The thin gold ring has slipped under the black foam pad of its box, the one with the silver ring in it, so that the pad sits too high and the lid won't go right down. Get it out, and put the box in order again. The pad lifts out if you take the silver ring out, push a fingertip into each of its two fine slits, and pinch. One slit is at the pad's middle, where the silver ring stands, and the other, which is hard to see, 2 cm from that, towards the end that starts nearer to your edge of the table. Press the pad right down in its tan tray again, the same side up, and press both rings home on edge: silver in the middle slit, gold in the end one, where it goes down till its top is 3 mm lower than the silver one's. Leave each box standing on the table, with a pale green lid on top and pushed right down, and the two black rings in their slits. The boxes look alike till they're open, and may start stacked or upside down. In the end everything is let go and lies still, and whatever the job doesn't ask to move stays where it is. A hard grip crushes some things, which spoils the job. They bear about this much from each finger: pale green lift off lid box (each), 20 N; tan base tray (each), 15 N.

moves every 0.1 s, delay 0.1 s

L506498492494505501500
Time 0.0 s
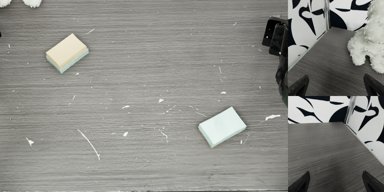C563 R588655378538533587593486465091 L407653379465533588592497538091

L512495484488510503500
L520493479483514504500
L526496478479517505500
L530508480474518506500
L533511482472519506500
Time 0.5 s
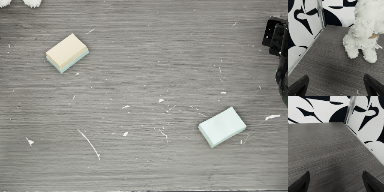C563 R588655378538533587593486465091 L412648373473542587596504528091

L534509485473519506500
L533507484474519506500
L533506485475518506500
L533505485475518506500
L532504487476518506500
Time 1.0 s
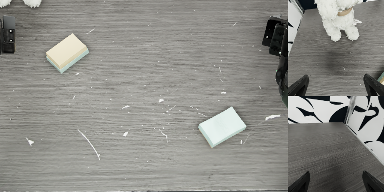C563 R588655378538533587593486465091 L425650369489565575599515502091

L531505488476518506500
L531509487475517506500
L532509487475517506500
L532508488476517505500
L530507488476517505500
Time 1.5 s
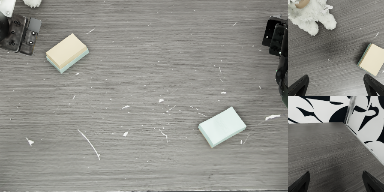C563 R588655378538533587593486465091 L437650368498581559596518478091

L529508488476517505500
L530509488476518506500
L530510489476518506500
L529511489476518505500
L518507489482512504500
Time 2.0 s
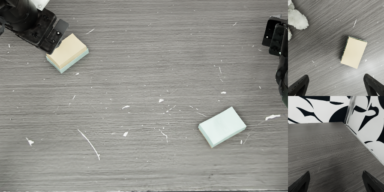C563 R588655378538533587593486465091 L451654367502594533586515451091

L515508488483511504500
L513507488484511504500
L516507492484511503500
L512506492488509502500
L508506491489508502500
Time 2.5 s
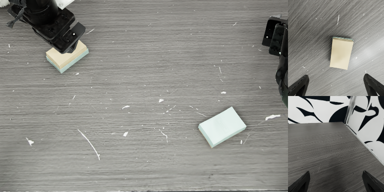C563 R588655378538533587593486465091 L458657367501599516578509438091

L506505492490507502500
L507505495490507502500
L508506495490506501500
L508506494490506501500
L507506493490506501500
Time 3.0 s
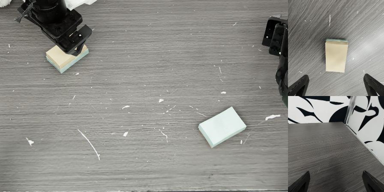C563 R588655378538533587593486465091 L461660367500600508574505432091

L506504493491506501500
L504502493492504501500
L502500493494503501500
L501499493495502501500
L501499493496502500500
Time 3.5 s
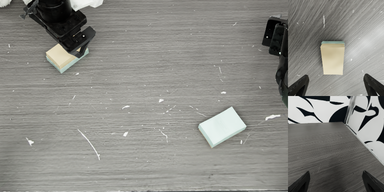C563 R588655378538533587593486465091 L462661367499600503571502429091

L501499494496502500500
L501500495496501500500
L501500497
L501501497
L500501498
